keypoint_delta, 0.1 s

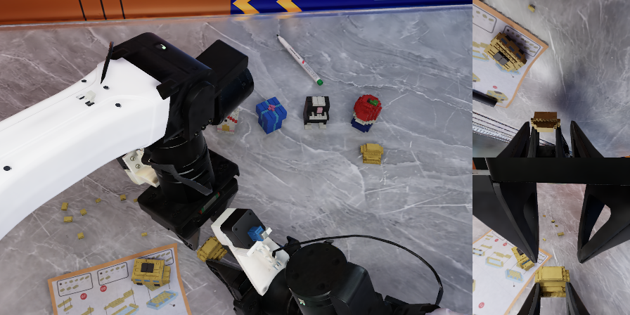R -3 617 252, -70 42 57, 63 0 77, 26. L -30 595 282, 14 98 -16, 64 3 77, 42. Camera 703, 2 84 54, 100 -2 0

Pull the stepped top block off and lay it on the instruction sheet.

R500500500516499521484499481 L499495494506500503501501496
